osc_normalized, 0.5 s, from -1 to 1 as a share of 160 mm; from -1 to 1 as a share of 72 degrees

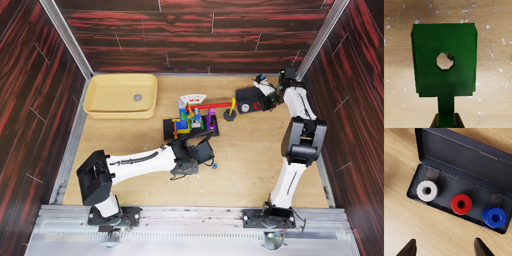R 492 -320 106, 40 25 -88, 56 -83 2, 56. L 174 27 107, 25 2 -97, 4 -100 -1, 14. Camera -137 -15 981, 49 2 -87, 2 -100 -1

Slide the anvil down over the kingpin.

[0.053, -0.052, -0.110, 0.005, -0.002, -0.020, -0.17, 0.000, 0.003, -0.031, 0.000, 0.000, 0.000, 1.00]
